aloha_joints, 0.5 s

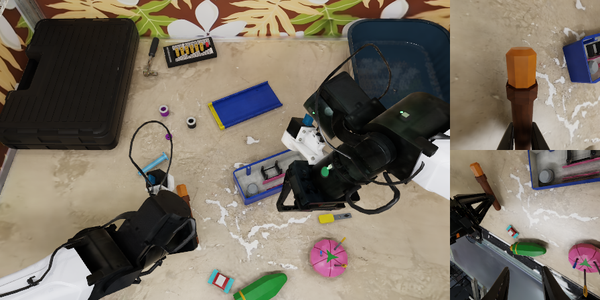R joints 37 87 75 -65 -26 25, 204 -59 171, -13 46 -88, 22 -85 -47, 35. L joints -46 66 24 -14 -8 -54, 205 128 43, 48 -29 -83, 9 -92 37, 18. Camera 18 24 703, 47 5 -88, 3 -100 -4
[-0.795, 1.149, 0.423, -0.248, -0.144, -0.945, 0.19, 0.639, 1.526, 1.314, -1.139, -0.453, 0.441, 0.37]

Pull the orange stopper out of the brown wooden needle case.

[-0.830, 1.116, 0.336, 0.065, -0.030, -0.531, 0.05, 0.639, 1.526, 1.314, -1.139, -0.453, 0.441, 0.37]
